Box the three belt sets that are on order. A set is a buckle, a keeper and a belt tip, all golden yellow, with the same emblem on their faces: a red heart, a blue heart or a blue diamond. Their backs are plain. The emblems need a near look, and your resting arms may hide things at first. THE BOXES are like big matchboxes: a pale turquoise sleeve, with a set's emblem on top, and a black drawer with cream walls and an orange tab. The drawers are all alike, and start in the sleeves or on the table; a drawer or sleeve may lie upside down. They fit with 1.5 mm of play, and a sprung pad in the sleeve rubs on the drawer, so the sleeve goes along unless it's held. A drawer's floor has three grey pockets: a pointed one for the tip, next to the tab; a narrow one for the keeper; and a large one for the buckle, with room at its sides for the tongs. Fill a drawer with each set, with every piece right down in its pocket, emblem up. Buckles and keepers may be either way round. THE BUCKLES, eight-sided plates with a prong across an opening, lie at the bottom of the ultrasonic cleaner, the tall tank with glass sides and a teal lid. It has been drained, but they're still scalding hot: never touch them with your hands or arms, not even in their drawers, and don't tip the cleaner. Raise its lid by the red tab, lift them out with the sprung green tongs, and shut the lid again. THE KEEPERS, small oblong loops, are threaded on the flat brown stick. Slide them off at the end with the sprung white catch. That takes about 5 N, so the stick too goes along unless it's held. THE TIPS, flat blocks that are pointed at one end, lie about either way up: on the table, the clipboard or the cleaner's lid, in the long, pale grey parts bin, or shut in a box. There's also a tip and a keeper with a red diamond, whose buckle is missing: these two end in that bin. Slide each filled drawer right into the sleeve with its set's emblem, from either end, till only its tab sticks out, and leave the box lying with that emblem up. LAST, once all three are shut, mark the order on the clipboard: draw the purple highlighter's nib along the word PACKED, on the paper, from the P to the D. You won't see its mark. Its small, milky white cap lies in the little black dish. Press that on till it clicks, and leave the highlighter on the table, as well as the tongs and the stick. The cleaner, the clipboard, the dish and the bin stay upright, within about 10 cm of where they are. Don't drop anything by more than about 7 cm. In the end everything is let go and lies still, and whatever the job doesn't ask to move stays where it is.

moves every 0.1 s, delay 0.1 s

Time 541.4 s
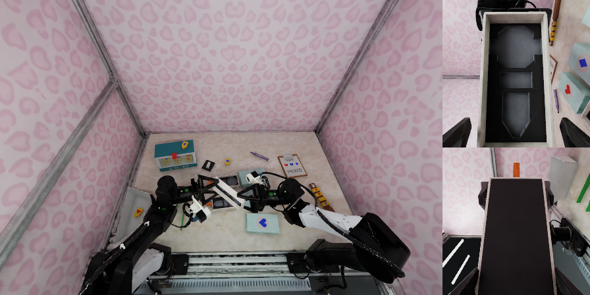C551 R518663320400497491497600497069 L500664334597505524496600497091

hold
L500499500501500500460
L500500500500500500460
L500500500500500500460
L500500500501500500460
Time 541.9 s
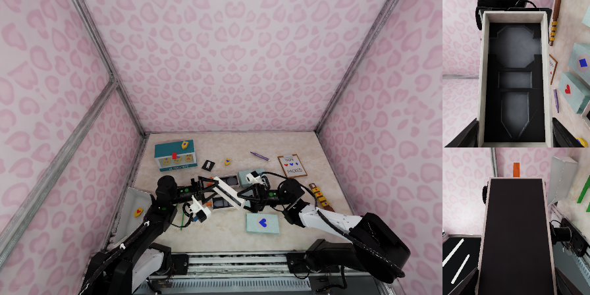C551 R518663320400496491496600497069 L500664334597505524496600497069

L500500500501500500460
L500499500501500500460
hold
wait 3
R499500500499500500517
R499500500499500500517
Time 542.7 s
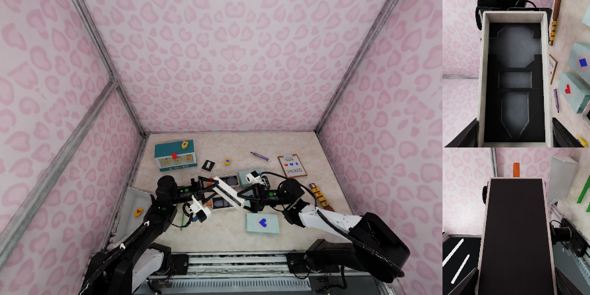C551 R518663320400496491496600497070 L500664334597505524496600497069

R500500500499500500514
hold
R500498499
R500498500
R508498506
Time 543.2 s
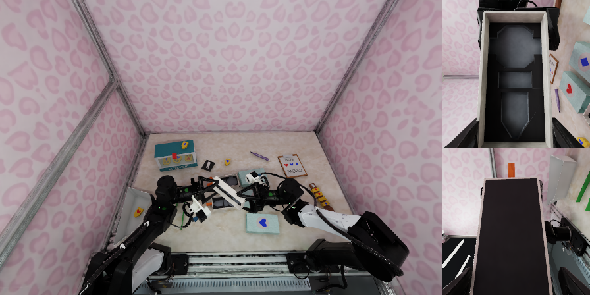C551 R518664320400497491497600496084 L500663334597504524496600499069

R515499512501501500500
R524500515
R530501514
R536501509501497500500
R540503504501496499500
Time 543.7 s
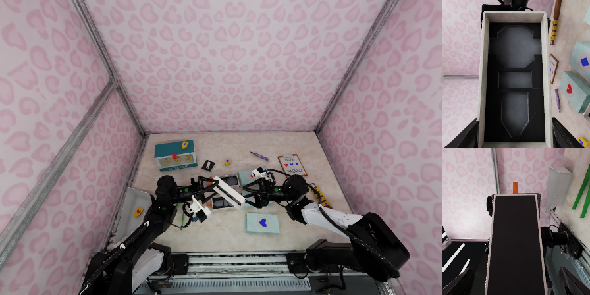C551 R525663327400496496496600497084 L500663334597504524496600499069

R530505497500495499500
R517508490499494499500
R506508487498494499500
R503508490498495499500 L500509496492498503490
R503509494497497498500 L500517493486495505490
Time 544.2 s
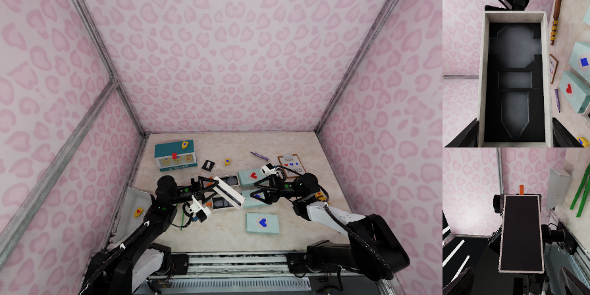C551 R534662329400495494495600500084 L500664334597505524495600498069

R503510495497498498500 L499524491480493508490
R502509497496499498500 L498529492477491509490
R501507498497500499500 L497534495474489510490
R501504500 L496536495473489511490
R501502501 L496535494472488511490
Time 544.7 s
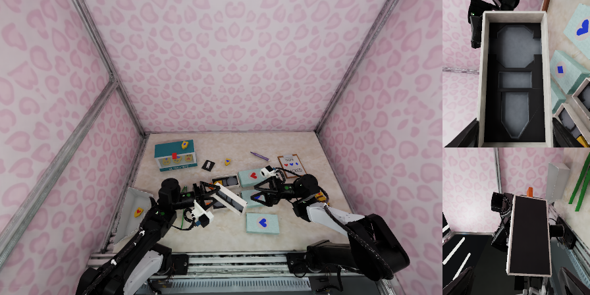C551 R534663327401496491496600498084 L501671329594519527488596477069

L495533494473488510490
L495533493473488510490
L495532493473488510490
L495531493474488510490
L495530492474488510490
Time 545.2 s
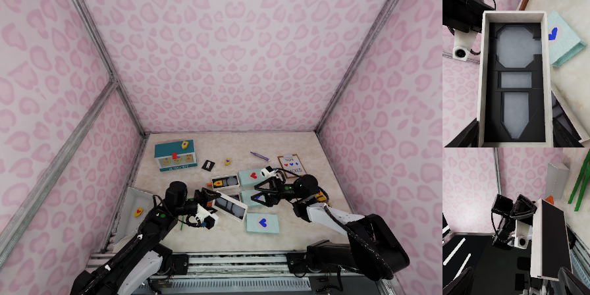C551 R534664327400496491496600497084 L501683325587541528479580444069

L495530492474488510490
L495531492474488510490
L495530492474487510490
L495530492475487510490
L496528491475488509490
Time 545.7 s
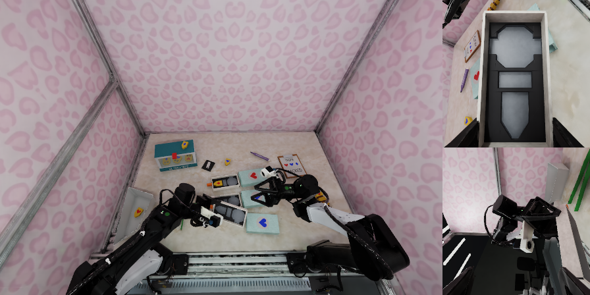C551 R534664327400496491496600497084 L500693321578558522478559423069

L496528491475488509490
L496527491475488509490
L497527490476488509490
L497518493483491506490
L497517493484492506490
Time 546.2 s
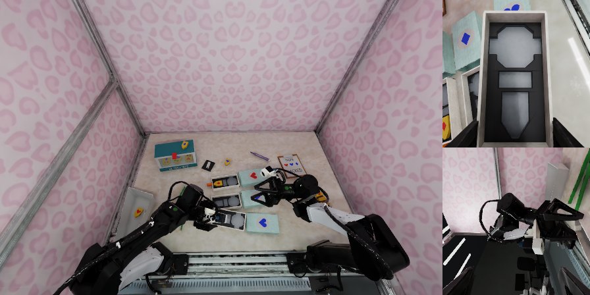C551 R534664327400496491496600497084 L499703317568572511483531407069

L497515494485493505490
L498516494485493506490
L498512494489495504490
L499510494490495503490
L499509495491496503490
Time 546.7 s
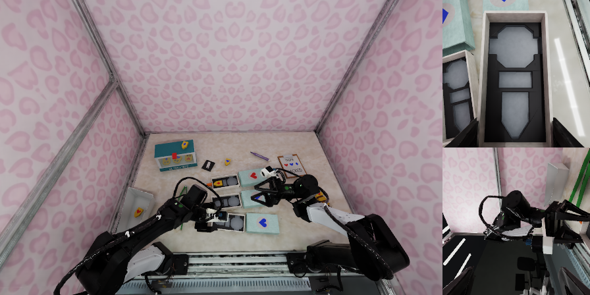C551 R534664327400496491496600497084 L499708315563578504488515402069

L499511495490496504490
L499511494490496504490
L498511494490496504490
L498510494491496503490
L498507496494497502490
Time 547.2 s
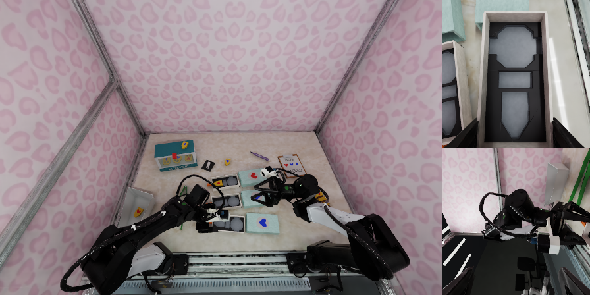C551 R534664327400496491496600497084 L499711313559580499492505400069

L499504496496498501490
L499503496497499501490
L499503497
L498503497
L498503497
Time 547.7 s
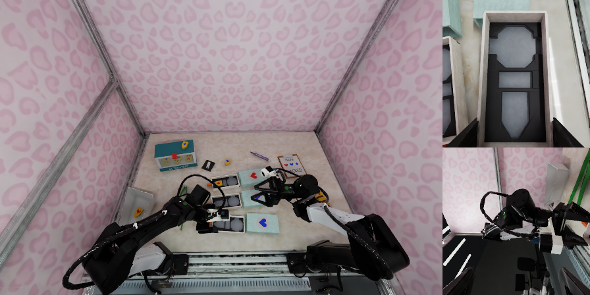C551 R534664327400496492496600497084 L499712313559581498493502400069

L498503497
L499503498
L499502499
hold
hold
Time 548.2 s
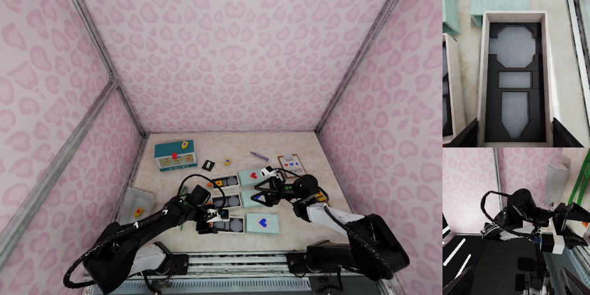C551 R534664327400496492496600497084 L498713313558581497494500400069

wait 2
L500506500
L499511500
L499513500
L499514499
L500513499
L500513500500500499490
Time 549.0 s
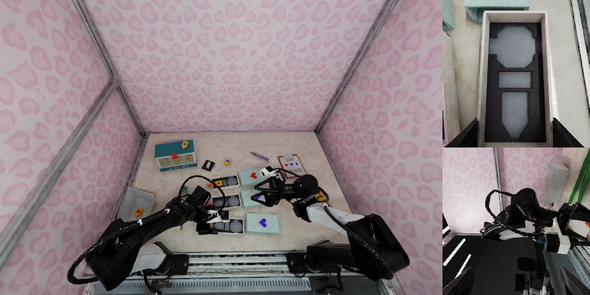C551 R534664327400496492496600497084 L498715312557582496494499400069

L500511500
L500511500
L500511500
L500509499
L499507499
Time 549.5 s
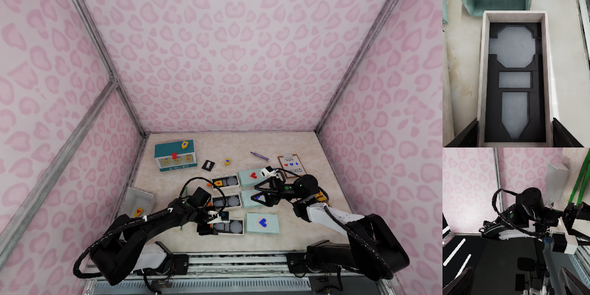C551 R534664327400496492496600497084 L498719312557582496494499400069

L499504499
L499504499
L499504498
L498504498
L499504498
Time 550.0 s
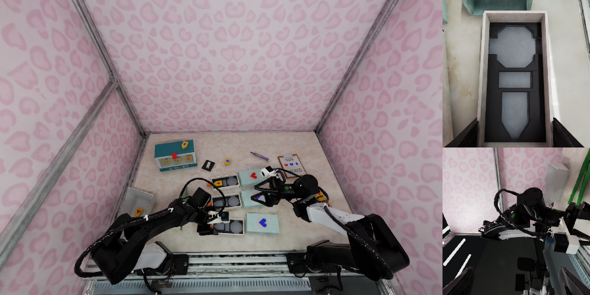C551 R534664327400496492496600497084 L498720313557582496494499400069

L500502499
hold
hold
hold
L499501499
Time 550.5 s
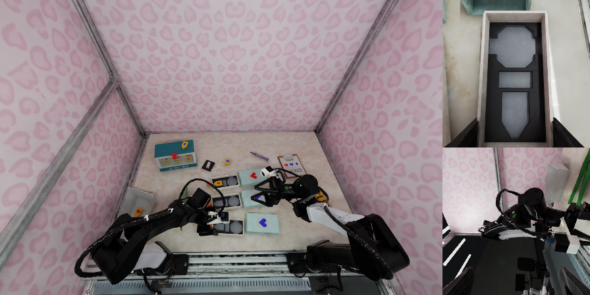C551 R534664327400496492496600497084 L499720312558581496494499400069

L499501499
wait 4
R507504513495506499500 L499501499500500500516
R515508525491512498500 L499501499500500500516
R521512535486517498500 L499501499500500500515
R521514538483519498500 L501498502
R522515538482519498494 L501497503
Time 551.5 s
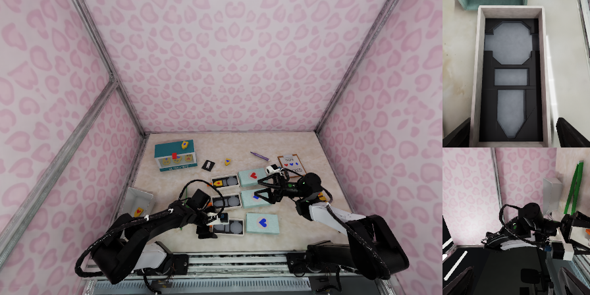C551 R539666334400497504497600491084 L498721311558581495494498400084

R523515537482519498494 L502497503
R526515536482520498494 L502490502
R527514534482520498500 L502483502
R529512531482520498495 L499471502
R531510528483519498500 L498461503
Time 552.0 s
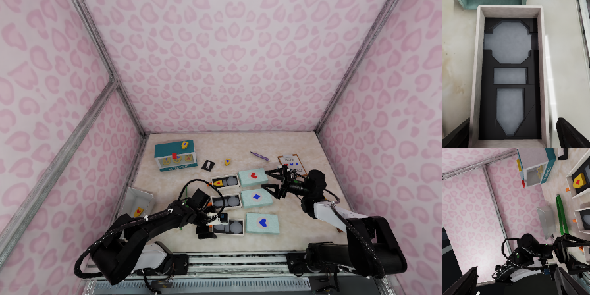C551 R549673348405504531494595470077 L498720311557582495494498400084

R532507523485518499500 L497459513501499501492
R532506520486517499500 L495463520499498503492
R523504513489513499500 L495474518497498504495
R522502511490512499495 L495486522497497506486
R523501510490512500495 L496493527496497508486
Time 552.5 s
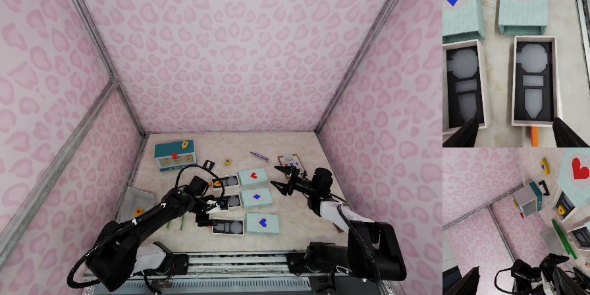C551 R562678357415515551487588454073 L498706320558582500497501400073

R524501510491511500500 L498494532498496508493
R525501510491512500500 L498495539500495508488
R526501510490512499500 L497497540501495508488
R524500509491511499500 L496499538500495508493
R525500509491512499495 L496500540500495508491
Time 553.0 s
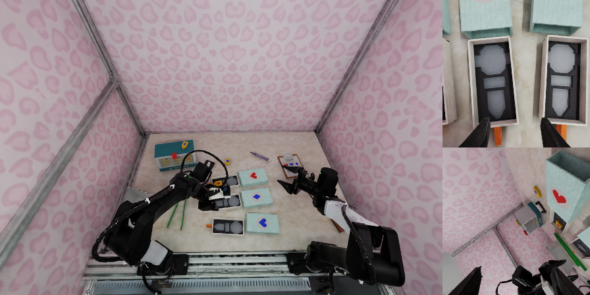C551 R572682361426524563479580444070 L498705334552585500503498400052

R526502508491512499495 L496500541500495509491
R524502507491512499500 L497500539501495508495
R525501507491512499500 L496502540501494509494
R526501506490512500500 L495504540500494509494
R525500505491512500500 L495505538500494509500
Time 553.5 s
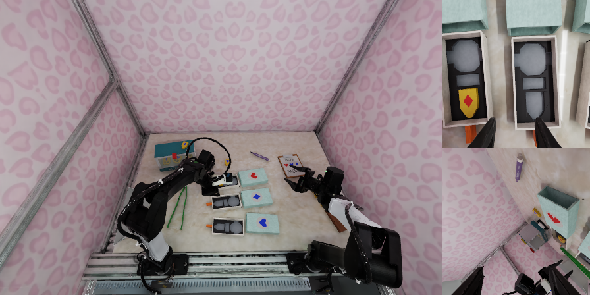C551 R583685364438534571470573439066 L499706350546589503509498400039

R525502503490512500495 L495509538500494509500
R525504500489512500495 L495513537499493509500
R523503499489511501500 L495513534499494508500
R527504496488513501500 L494509522499495506500
R529506493486515501500 L493503509499496505500
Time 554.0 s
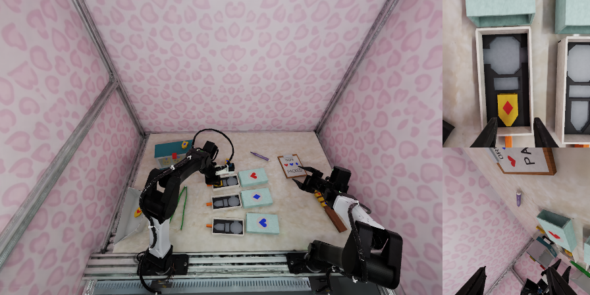C551 R593689365451544575459564435061 L499711365539592505514499401038

R533508488484517501500 L495498503500497504500
R534508484483518501500 L497496502500497503500
R534508480483518502495 L497497502500497503500
R533508477483518502495 L497497502500498502500
R532509474482517502500 L498497502
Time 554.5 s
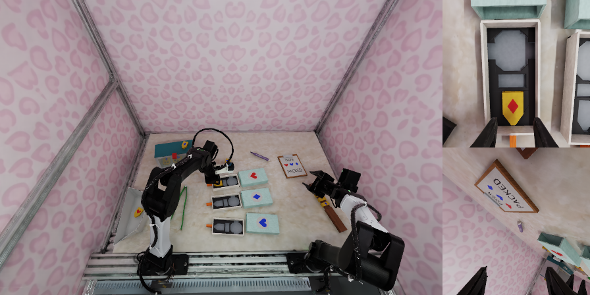C551 R608694361468560574444550435058 L498711366537593505516499401038

R531509473482517502500 L499498501
R530508472482517503500
R529510471481517503500
R528512469481517504500
R526514468480517504500
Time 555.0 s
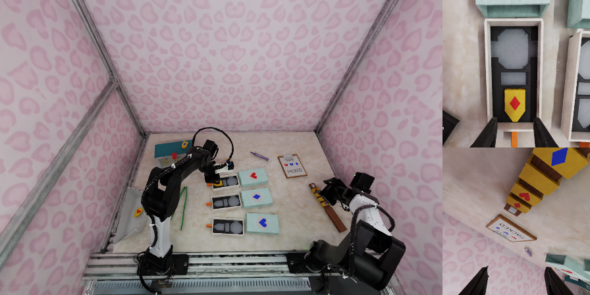C551 R622698352485574565428536441057 L497711367535593505517499401038

R523515464480517505495
R520514462479517506495
R517514458479517506500
R514514456479517507500
R509514455480516507500
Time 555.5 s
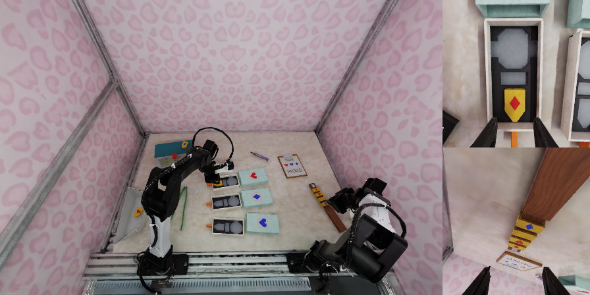C551 R634704339495588548414521453053 L497711367535593505517499401038

R505512459482514508500
R502510464484511507500
R498505476489507506500
R497503479491506505500
R497502482492505505500
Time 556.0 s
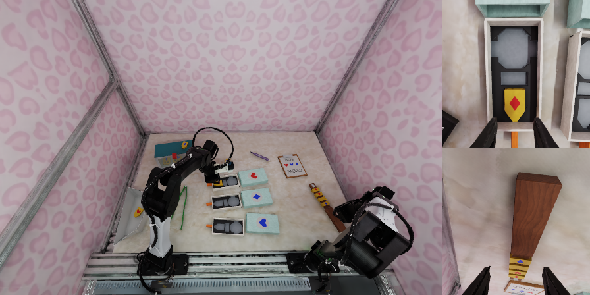C551 R638709326497595532407510464053 L497711367535593505517499401037

R497502482492505505500
R496502483492505505500
R496502485493504505500
R496501486494504505500
R496501486494504505500
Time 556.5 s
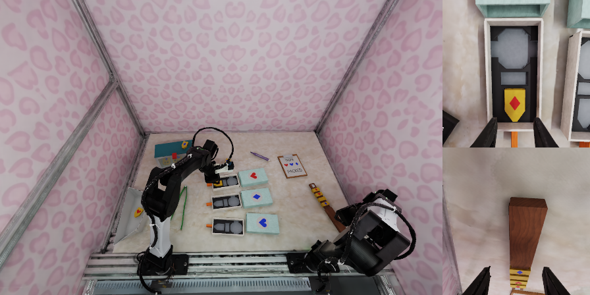C551 R639710322498596526405506468052 L497711367535593505517499401037

R496500487494504505500
R495500489495503504500
R494499492496502504500
R493498493497502504500
R493498494497502504500
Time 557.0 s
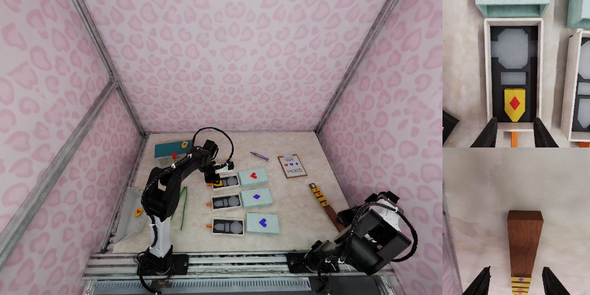C551 R640711319498597523404505471052 L497711367535593505517499401037

R493498495497502504500
R493498495498501504500
R493498495498501504500
R494498496498501504500
R495499498499501503500
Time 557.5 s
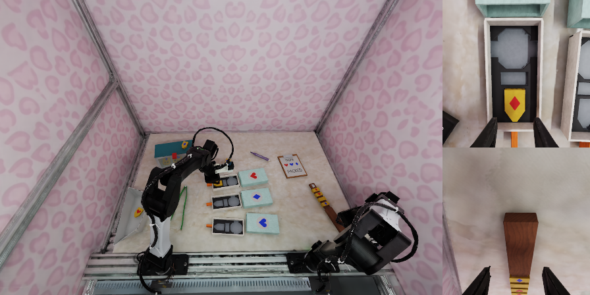C551 R639711318496598522404502472052 L497711367535593505517499401037

R497499499
R498501499
hold
hold
hold
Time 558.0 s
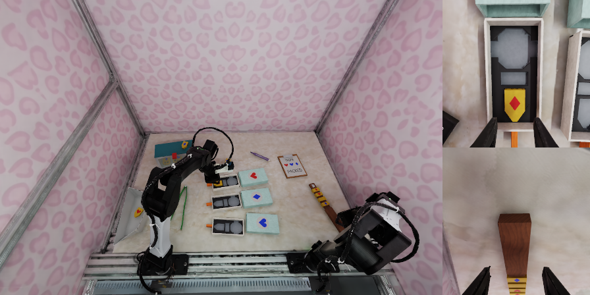C551 R639710317495598520404500473052 L497711367535593505517499401037

hold
L502504500
L504508499
L504512500
L502515499
L502517497
L502518495
L501515494
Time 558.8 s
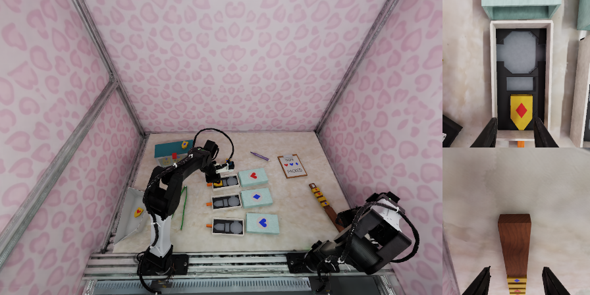C551 R639711317495598520404500473052 L498713369536593507517501401037

L501515493
L500515493
L500515493
L500516492498500502500
L500517492
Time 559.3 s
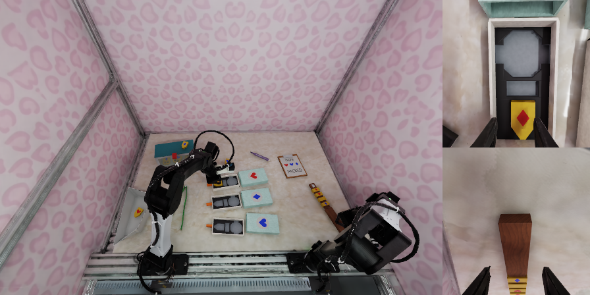C551 R639711318495598520404500473052 L499716370536593508517501401037

L500515492
L498513493497500502500
L497510494498500502500
L497508493
L497507494
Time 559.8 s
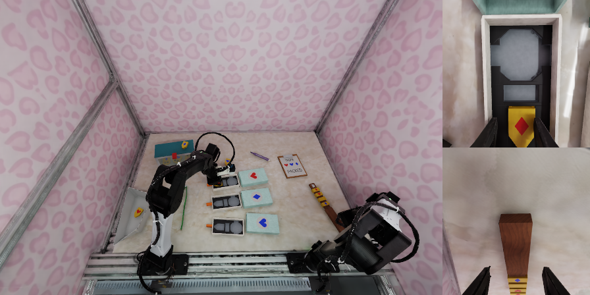C551 R639711318495598521404501473052 L500719369536593507516501401037

L497507493
L497506494
L498505495
L498504495
L498504495
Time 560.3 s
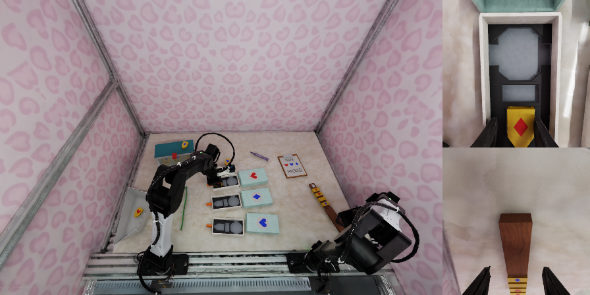C551 R639711318495598521404501473052 L500719369536593507516501401037

L498504495
L498504495
L498504495
L498504495
L498504495
L498504495
L498504495
L498499496
L498493496
L499487497
L499482498
L500477500
L501470506
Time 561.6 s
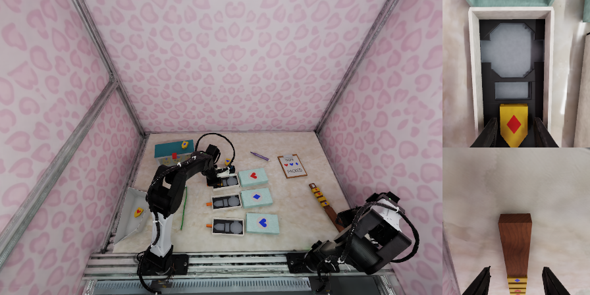C551 R639711318495598521404500473052 L499719367535594504516498401037

L501473507
L501479505
L500483504
L501483505
L501483506503499499500
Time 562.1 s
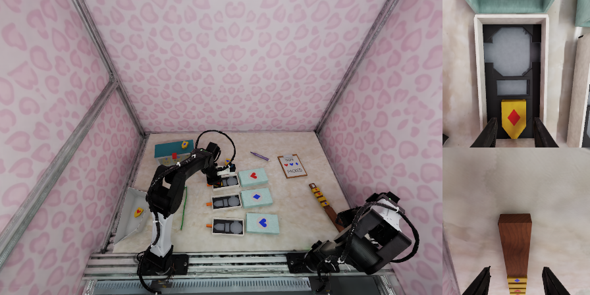C551 R639711318495598521404500473052 L499716367534594503516497401037

L501483507503499499500
L501484507503499499500
L501487505
L500491502
L500494501
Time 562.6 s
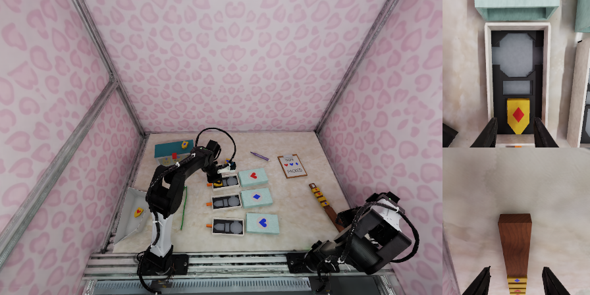C551 R639711318495598521404500473052 L500713368534594504517499401037

L500497501
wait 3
L498498500
L495497499
L493496497
L492496495
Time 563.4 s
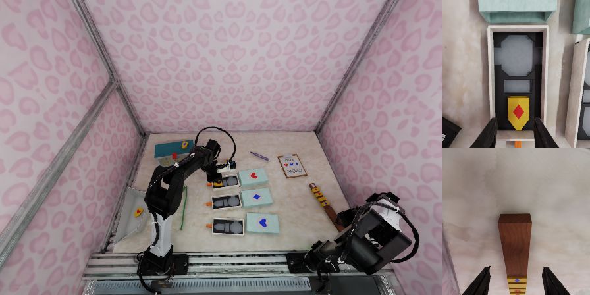C551 R639711318495598521404500473052 L500711368535594506517500401037

L492499495
L493504494
L493508494
L494509494
L494509494
L494509494
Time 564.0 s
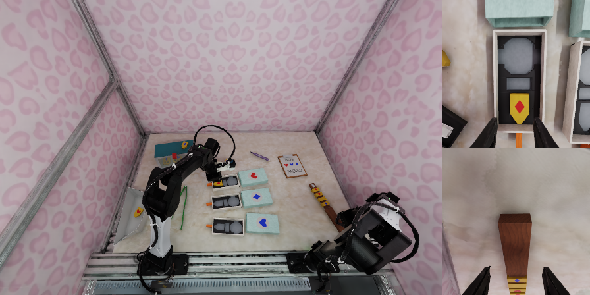C551 R639711318495598521404500473052 L499708369535593507517501401037

L495508495
L497505497
L499502499
hold
hold
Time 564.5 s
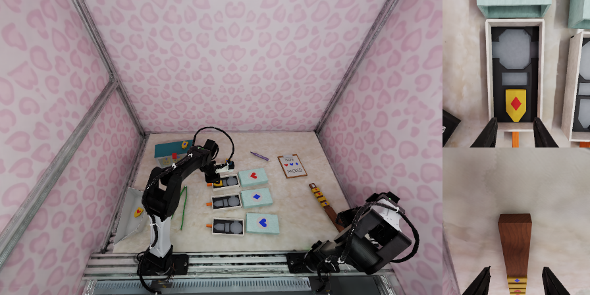C551 R639711318495598521404500473052 L498710367534594505517500401037

hold
L503504499
L504509499
L505512500
L506513501
L507515503
L507517502
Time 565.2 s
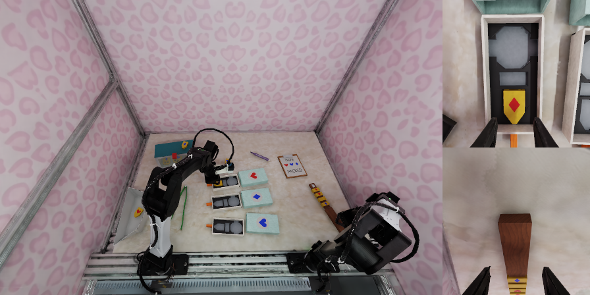C551 R639711318495598521404500473052 L497713367534594505516500401037

L506515502
L506516502
L506518502
L505519501
L505522501
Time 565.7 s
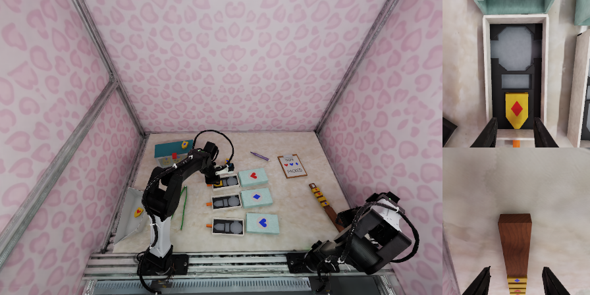C551 R639711318495598521404500473052 L498714367535593507516501401037

L505522500
L505521500
L505518500
L505515500
L505514500
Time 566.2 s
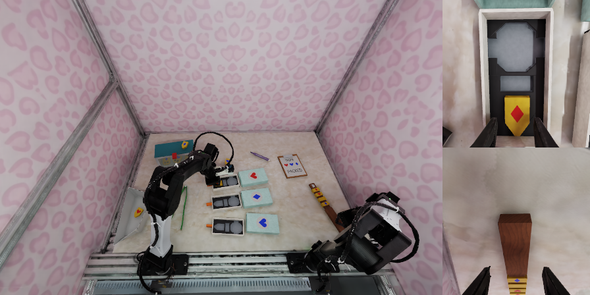C551 R639711318495598521404500473052 L498717368535593507516501401037

L505514499
L505514499
L504512499
L503506499
L502501500
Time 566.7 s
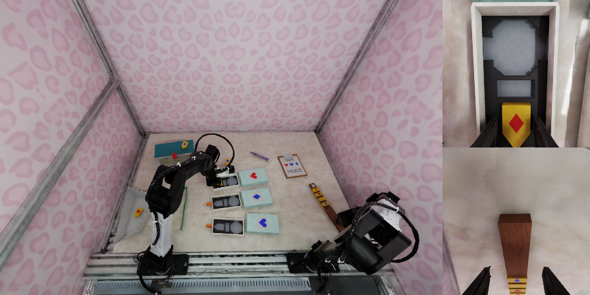C551 R639711318495598521404500473052 L499720367535594505517499401037

hold
hold
hold
hold
L500499500500500499462
L500499500500500499462
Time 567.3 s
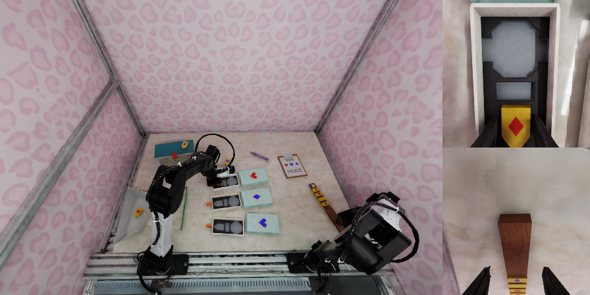C551 R639711318495598521404500473052 L499720367535594505517499401032

L500499500500500499473
L500499500500500499473
L500499500500500499473
L500495500
L500489499
L500484499
L500479499
L500464500
L501449501
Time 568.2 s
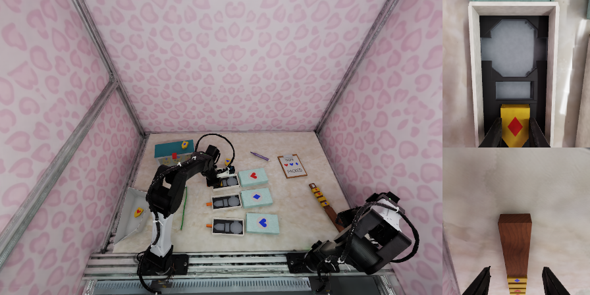C551 R639711318495598521404500473052 L499720367534594504517498401027

L487448499502495499490
L473454493501491498490
L466466488499488499490
L458480486497485500490
L456488484496484500490
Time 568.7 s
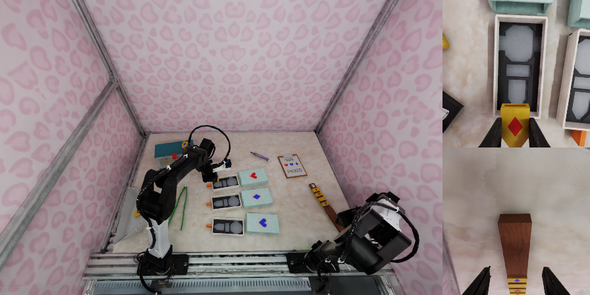C551 R639711318495598521404500473052 L493706366535593508524499403027

L457490483496484500490
L456487485498484499490
L456486487499483499490
L458487486499484499490
L458488486498484499490
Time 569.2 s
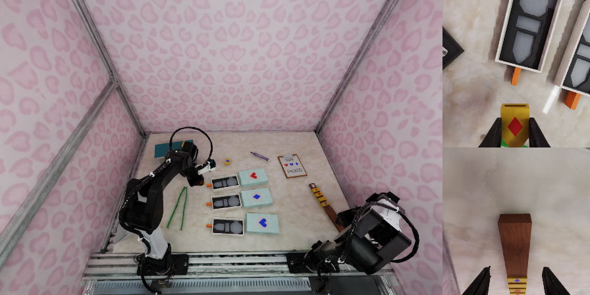C551 R639711318495598521404500473052 L474705360533594511547495412027

L458489485498484499490
L459489484497484499490
L459489483497484499490
L459489482497484499490
L460491482497485499490
